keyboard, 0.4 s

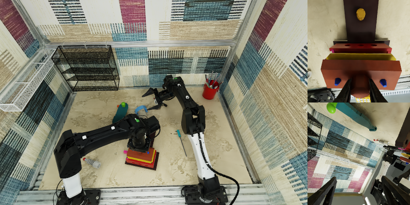R -54 695 569, -93 30 -24, 35 40 -85, 82. L -79 756 309, -1 100 0, 98 1 -22, 30. Camera 881, -1 77 63, 100 2 0

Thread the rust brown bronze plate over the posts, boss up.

R> x1 L> f1 x30
